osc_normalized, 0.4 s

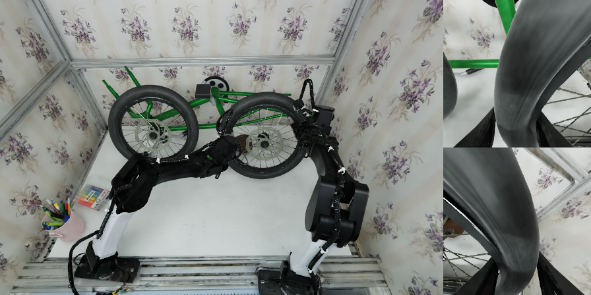R 517 -365 265, 90 -1 -44, 20 -87 45, 56. L 478 -58 166, 92 -1 -38, 4 -99 12, 56. Camera -156 -99 840, 67 5 -74, 8 -100 0

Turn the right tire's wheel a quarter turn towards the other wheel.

[0.042, 0.185, 0.185, -0.376, -0.030, 0.130, 0.69, -0.070, -0.095, -0.223, -0.379, -0.034, 0.132, 0.67]
